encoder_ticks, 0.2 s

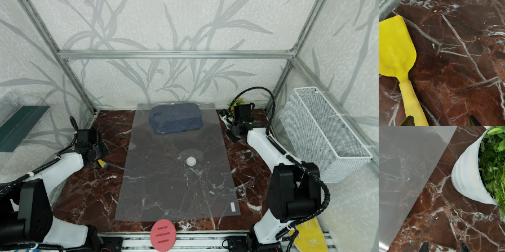R joints 6 99 77 -31 6 -34, 453 -276 147, 59 -3 -80, 48 -79 39, 28. L joints 7 89 51 -16 -14 -25, 377 379 88, 54 27 -80, 55 -83 8, 47. Camera -51 -59 800, 64 0 -77, 0 -100 0
2115,3173,2920,1696,2111,1664,28,2125,3055,2629,1864,1892,1763,47

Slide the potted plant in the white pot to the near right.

2105,3334,3205,1432,2104,1531,28,2168,3153,2808,1570,1933,1629,46
